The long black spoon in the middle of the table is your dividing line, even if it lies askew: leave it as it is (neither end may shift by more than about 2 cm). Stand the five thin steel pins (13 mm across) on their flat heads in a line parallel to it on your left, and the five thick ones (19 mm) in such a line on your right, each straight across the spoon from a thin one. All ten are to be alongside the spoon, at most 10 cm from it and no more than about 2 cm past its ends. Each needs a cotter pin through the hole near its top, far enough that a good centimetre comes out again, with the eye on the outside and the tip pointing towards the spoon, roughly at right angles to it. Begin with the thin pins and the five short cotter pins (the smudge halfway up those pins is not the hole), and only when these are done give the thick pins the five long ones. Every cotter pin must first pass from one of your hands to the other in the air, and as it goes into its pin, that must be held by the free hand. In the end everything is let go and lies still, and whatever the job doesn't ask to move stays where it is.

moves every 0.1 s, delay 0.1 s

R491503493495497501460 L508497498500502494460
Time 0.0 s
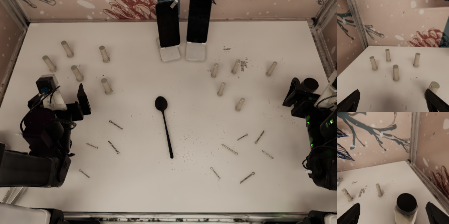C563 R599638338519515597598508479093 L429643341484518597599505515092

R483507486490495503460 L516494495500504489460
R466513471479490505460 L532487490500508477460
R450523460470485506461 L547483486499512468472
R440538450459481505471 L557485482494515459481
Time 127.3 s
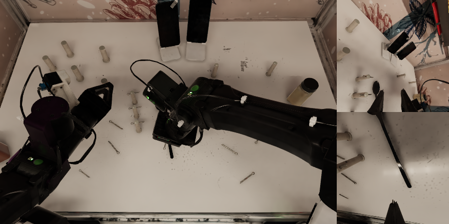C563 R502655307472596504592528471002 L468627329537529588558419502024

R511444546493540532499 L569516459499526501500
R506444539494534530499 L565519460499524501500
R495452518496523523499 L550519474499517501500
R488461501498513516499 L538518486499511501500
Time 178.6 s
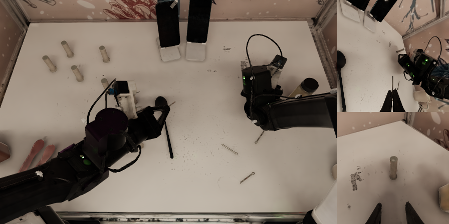C563 R581665358545551574585500448035 L502634319566531569556419482002

R510511529499496500500
R514515529498497500500
R512512525498497500500
R509508522498497500500
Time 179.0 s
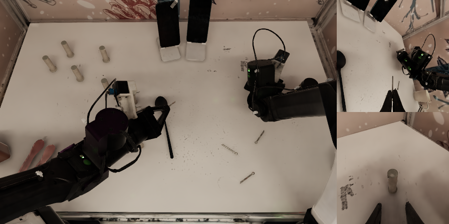C563 R586668365546551573584500446035 L502634319566531569556419482002

R504504517499496500500
R502502514499496500500
R500503510499496500500
R500504508499496500500
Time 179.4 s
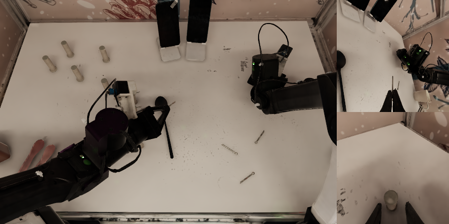C563 R590669371547550572584500446035 L502634319566531569556419482002

R498504505499496500500
R497503503499496500500
R496502502499496500500
R495502502499497501500
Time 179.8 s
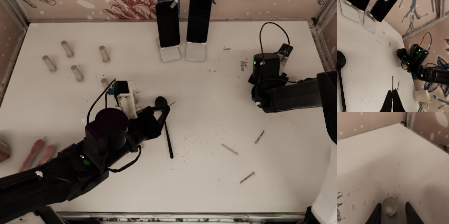C563 R591670372547550573584500446035 L502634319566531569556419482002

R496502502498497501500
R496502502498497500500
R497502501
R499503499
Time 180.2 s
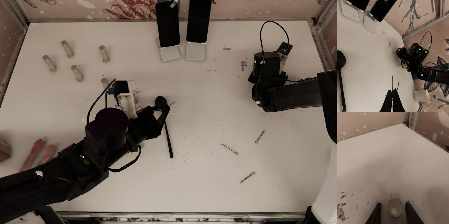C563 R590669373545550574585501447035 L502634319566531569556419482002

R500503498
R500503498
R501503498
R501502498
